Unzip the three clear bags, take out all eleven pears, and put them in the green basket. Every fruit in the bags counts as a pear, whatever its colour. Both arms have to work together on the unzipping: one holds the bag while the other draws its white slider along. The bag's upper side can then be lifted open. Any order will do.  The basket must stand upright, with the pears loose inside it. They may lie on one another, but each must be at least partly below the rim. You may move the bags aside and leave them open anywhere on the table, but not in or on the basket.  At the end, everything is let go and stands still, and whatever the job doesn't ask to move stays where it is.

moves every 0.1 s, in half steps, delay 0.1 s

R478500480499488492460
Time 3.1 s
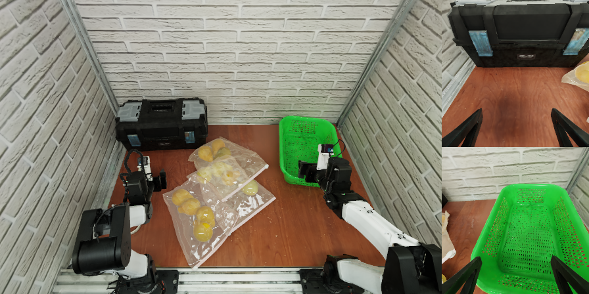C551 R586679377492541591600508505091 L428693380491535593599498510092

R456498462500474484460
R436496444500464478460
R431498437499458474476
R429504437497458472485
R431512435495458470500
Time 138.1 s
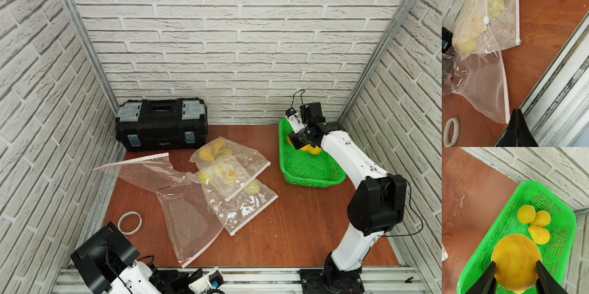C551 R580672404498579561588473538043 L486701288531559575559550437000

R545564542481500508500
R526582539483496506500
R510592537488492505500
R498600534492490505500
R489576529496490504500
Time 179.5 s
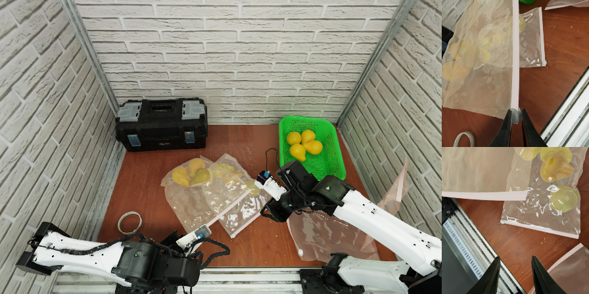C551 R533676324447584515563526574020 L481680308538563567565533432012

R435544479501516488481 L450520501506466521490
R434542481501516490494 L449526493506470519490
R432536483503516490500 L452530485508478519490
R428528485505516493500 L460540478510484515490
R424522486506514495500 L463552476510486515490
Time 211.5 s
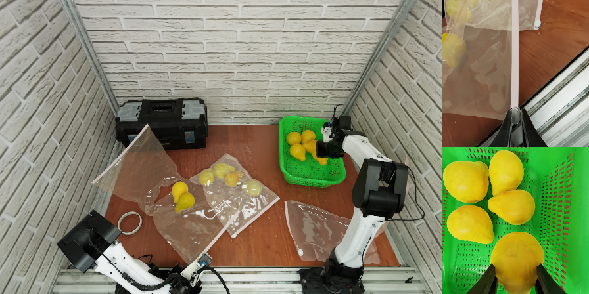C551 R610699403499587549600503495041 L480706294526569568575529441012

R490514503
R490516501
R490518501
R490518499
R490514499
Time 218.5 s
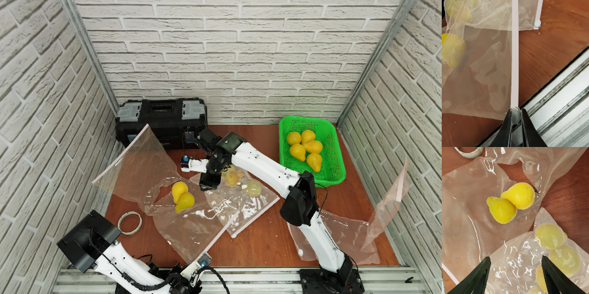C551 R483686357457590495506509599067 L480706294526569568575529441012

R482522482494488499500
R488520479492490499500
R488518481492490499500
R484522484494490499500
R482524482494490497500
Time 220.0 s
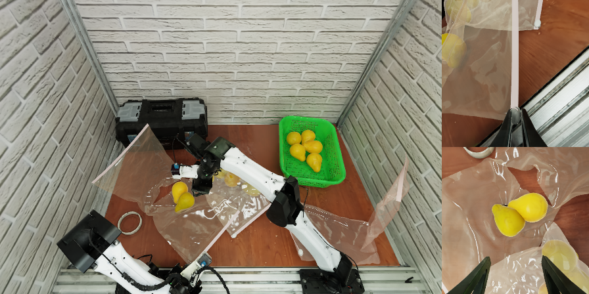C551 R477691354458590490498510599067 L480706294526569568575529441012

R501506494
R502506496
R502506498
R502504500
hold
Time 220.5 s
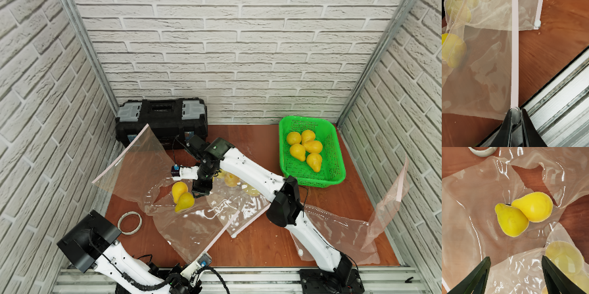C551 R477692353458590488497512599067 L480706294526569568575529441012

hold
hold
R486518501497490510500
R472536499492482519500
R460546500491476525500
R450536505493476533500
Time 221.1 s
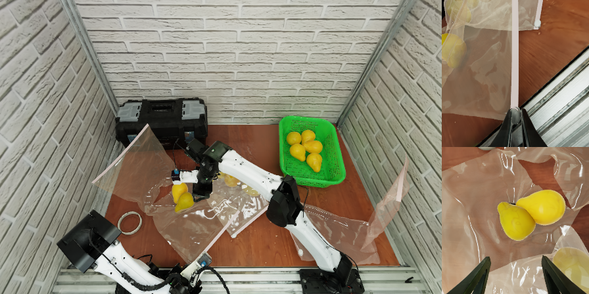C551 R476698351457588480490517598067 L480706294526569568575529441012

R450540505497482526500
R458550504498490516500
R462546506499496512500
R472544503499498506500
R475544493
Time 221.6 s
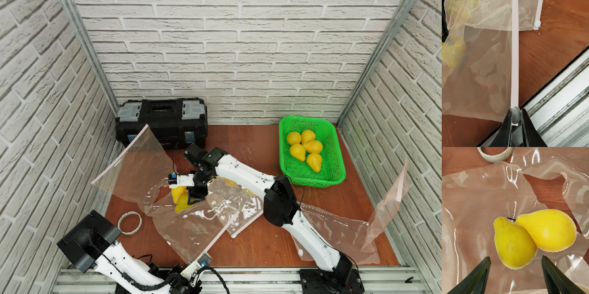C551 R469704352449583477482516597067 L480706294527569568575529441012

R479548488
R484538486
R493534487
R499528486495500494495
R501526486495500494495
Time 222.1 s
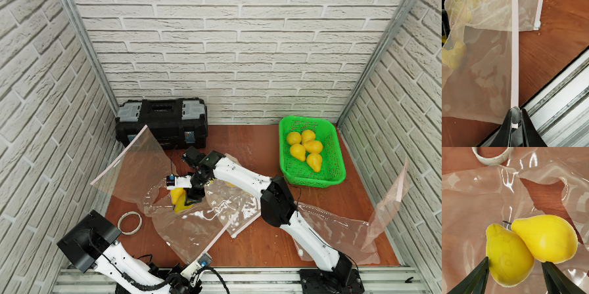C551 R466708352447581477480515597066 L480706294527568568575529441012

R503524486495500494494
R503522488495502494500
R505520487495502492500
R505518489495500494500
R505516489495500494500
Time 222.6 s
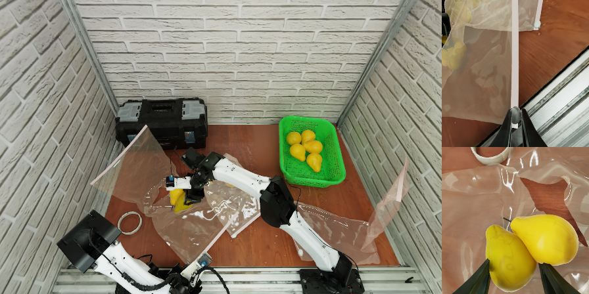C551 R465709352446581477481515597060 L480706294527568568575529441012

R507516489495500494500
R507516489495500494500
R505514491497500494500
R505514491497498494495
R505512493497498494495
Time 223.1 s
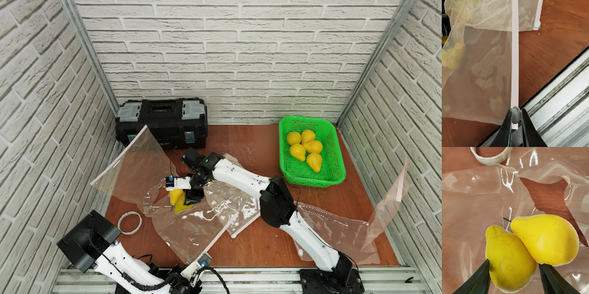C551 R465709352446581477481515597057 L480706294527568568575529441012

R505510493498498496492
R508508495498500496492
R510506497498500496492
R510504499500500496492
R510502501500500496492
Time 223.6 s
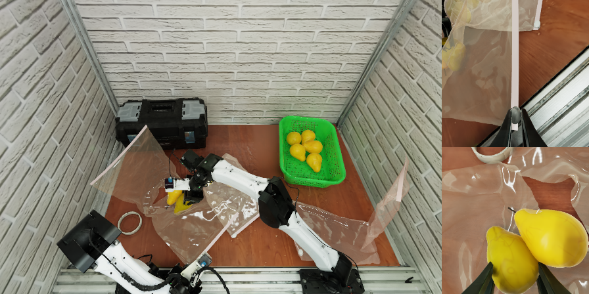C551 R465711351447581476480516597047 L480706294527568568575529441012

R508502501500500496492
R508502501500500498495
R508502503500500498495
R522460498500502498506
R533416491
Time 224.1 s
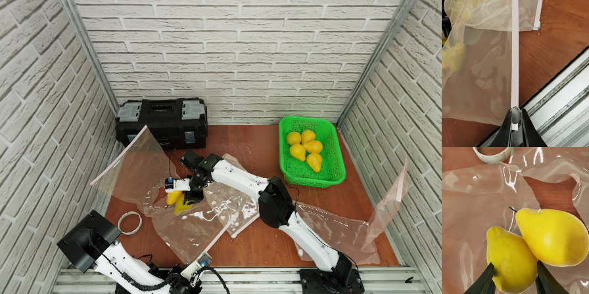C551 R465710351447581475480517597045 L480706294527568568575529441012

R547374485
R551336485
R534348494505500506506 L496500504
R516366502507500511500 L495500507
R499390514512500519506 L496500504
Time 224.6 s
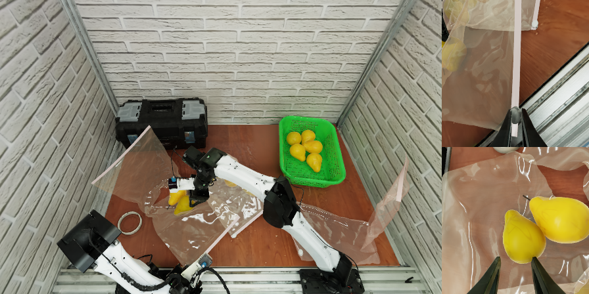C551 R473702345457585470483525595039 L480706293527569567574529440012

R486406524515500525500
R477408531519502528506
R500500500500500500500
R500500500500500500506
R500506500
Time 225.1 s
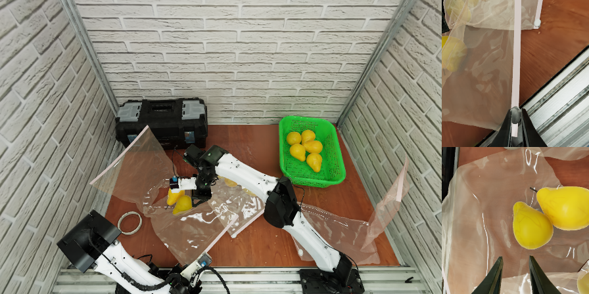C551 R476700344460586468483528595033 L479706294526569567575530441012

R494504505502500502506
R491502507
R489502509
R489502511505500506500
R489502511505500506514
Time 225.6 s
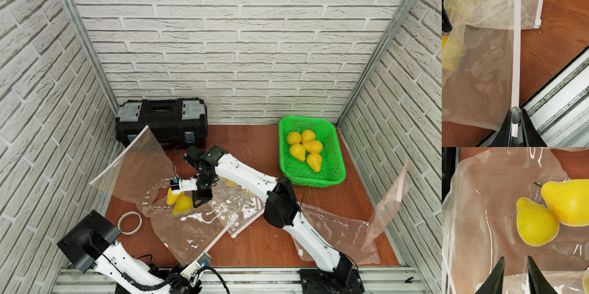C551 R477700343461586467484529594029 L479706294526569568575530441012

R489502511505500506500
R491502509502500504494
R496502504500500502492
R496502504500500502492
R496498504
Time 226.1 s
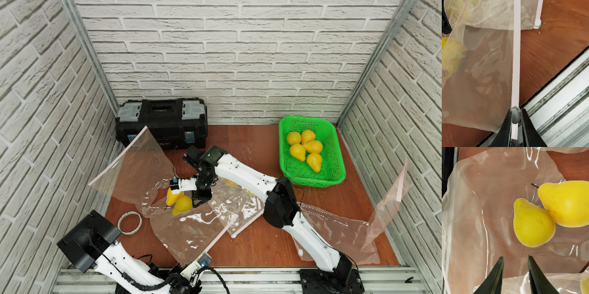C551 R476701343460586467483528594032 L479706294526569568575530441012

R496496504
R496496504
R498496502
R498496502
R498496502
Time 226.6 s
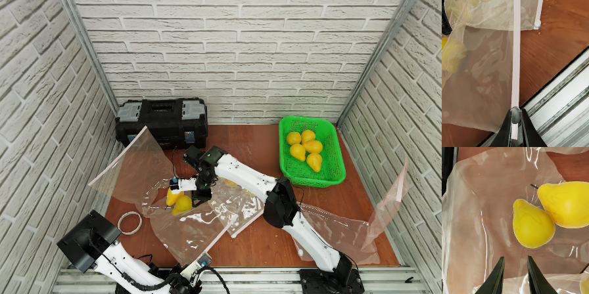C551 R476701344460586468483527595029 L480706294526569568575530441012

R498496502
hold
hold
hold
hold
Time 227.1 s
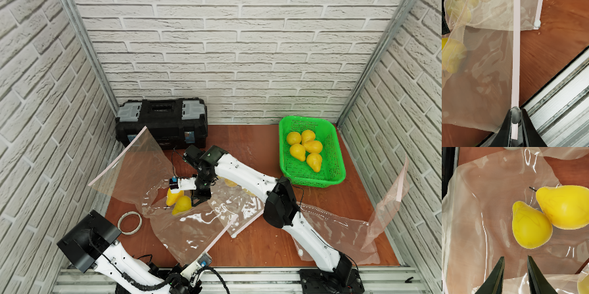C551 R475700344459585468482527595029 L480706294527569568575529441012

hold
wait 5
R495496515514494503495
R489494531527486507495
R483490546539480510492
R478486559548478513492
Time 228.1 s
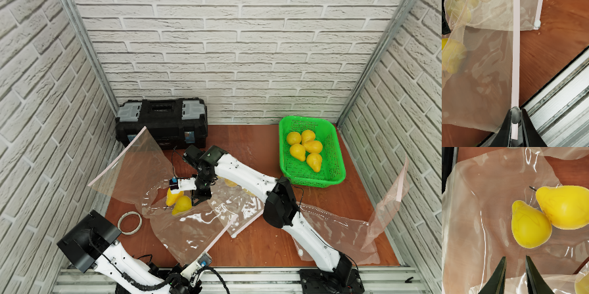C551 R475700345459587471477522595022 L480706294527569568575529441012

R475482565554476515492
R473482567556476514492
R474482563556474514493
R474478561556474514495
R470480563558474516495
